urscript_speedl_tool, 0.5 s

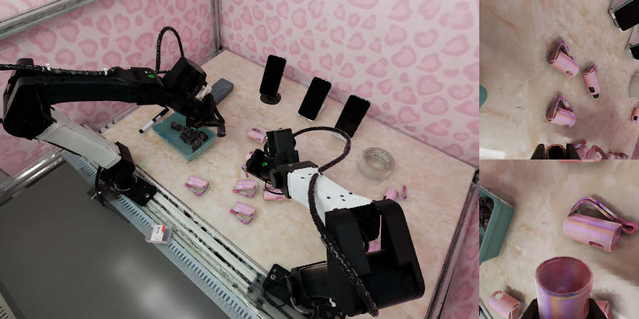R 45 646 439, -37 72 59, 82 55 -17, 30. L -62 588 561, 63 74 21, 77 -64 -5, 13. Camera 733, 0 81 58, 100 0 0

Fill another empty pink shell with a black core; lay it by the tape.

speedl(in_tool([0.019, 0.055, -0.023, 0.21, 0.39, -0.38]), a=5) # right
rq_move(255) # right
speedl(in_tool([-0.029, 0.122, 0.070, -0.53, -0.06, 0.38]), a=5) # left
rq_move(255) # left
